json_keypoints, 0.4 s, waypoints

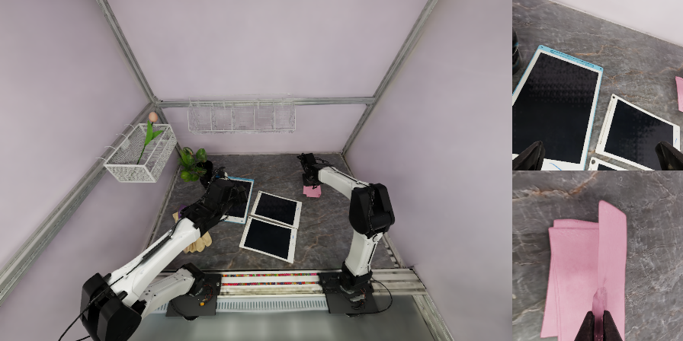R 456 -267 81, 41 -37 -83, -13 -93 36, 9. L 312 151 203, 75 -22 -62, 2 -94 34, 90. Camera -46 59 793, 63 0 -77, -1 -100 0
{"right": {"points": [406.9, -221.8, 181.1, 458.2, -253.4, 76.4, 454.6, -280.0, 86.6]}, "left": {"points": [222.1, 177.1, 278.1, 313.2, 99.6, 222.2, 311.4, 202.7, 184.4]}}

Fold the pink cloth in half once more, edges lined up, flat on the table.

{"right": {"points": [414.9, -174.1, 156.5, 464.5, -223.6, 58.6, 461.1, -241.1, 67.7]}, "left": {"points": [222.1, 177.1, 278.2, 313.2, 99.6, 222.3, 311.5, 202.7, 184.5]}}
